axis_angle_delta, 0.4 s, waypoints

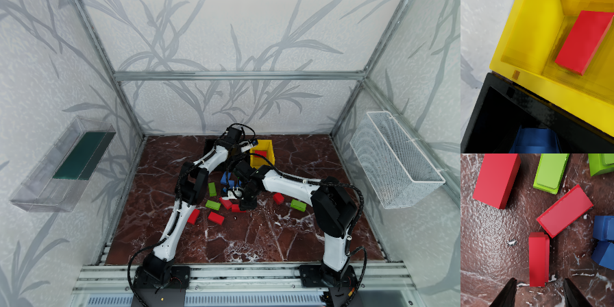R 270 0 64, 2 26 -97, 100 -4 1, 45. L 585 -10 52, 56 -38 -74, -83 -31 -47, 31. Camera -122 55 884, 64 0 -77, -1 -100 0

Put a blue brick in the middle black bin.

right position: -0.1 -0.1 -0.1; rotation: 0.32 0.33 0.89 0.5; gripper: 4.5
left position: -0.1 0.0 -0.1; rotation: -0.44 -0.89 -0.15 0.9; gripper: 0.0
